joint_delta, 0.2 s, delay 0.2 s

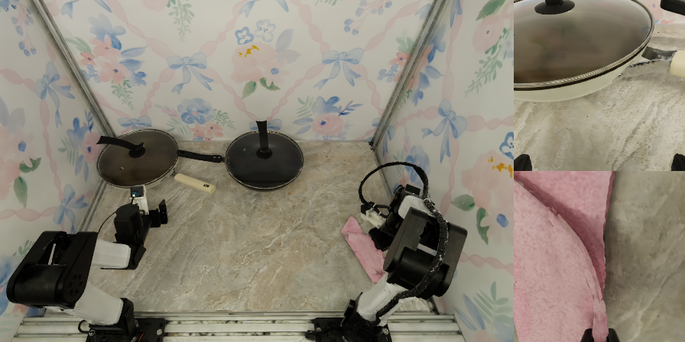R joints -30 95 57 -50 0 -54, 241 -445 46, 1 -1 -100, 41 -91 1, 8. L joints -1 88 16 50 -8 1, 369 319 91, 92 12 -37, 10 -99 -6, 93. Camera -136 -44 875, 64 0 -77, 0 -100 0

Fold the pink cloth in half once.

R500507492505500500492
